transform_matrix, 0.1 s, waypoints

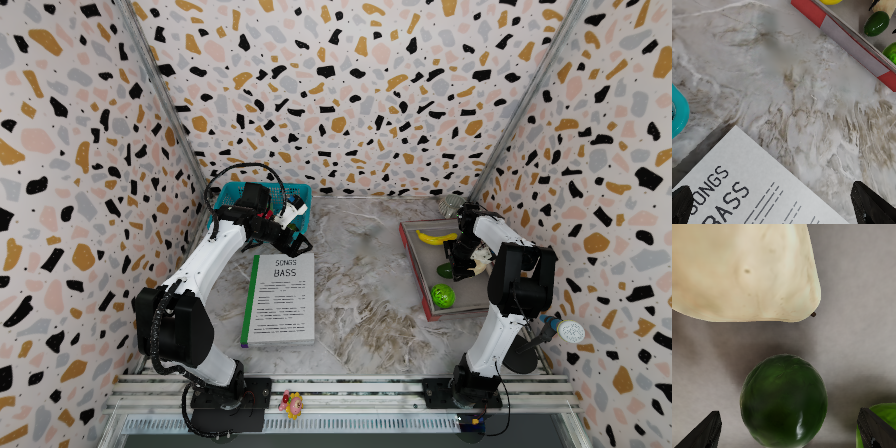R 361 -365 58, 0 -4 -100, -100 0 0, 88. L 353 145 215, 31 -61 -73, -71 -66 25, 101. Camera -136 54 862, 65 -2 -76, 0 -100 2
right matrix: 0.003 -1.000 0.005 0.361 -0.999 -0.003 -0.036 -0.365 0.036 -0.005 -0.999 0.058; gripper: 0.088
left matrix: 0.632 -0.710 0.310 0.353 -0.439 -0.658 -0.611 0.145 0.638 0.250 -0.728 0.215; gripper: 0.101

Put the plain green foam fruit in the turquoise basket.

right matrix: 0.010 -1.000 0.003 0.364 -0.999 -0.010 -0.039 -0.366 0.039 -0.002 -0.999 0.032; gripper: 0.089
left matrix: 0.627 -0.715 0.310 0.353 -0.440 -0.653 -0.616 0.146 0.642 0.250 -0.725 0.215; gripper: 0.100
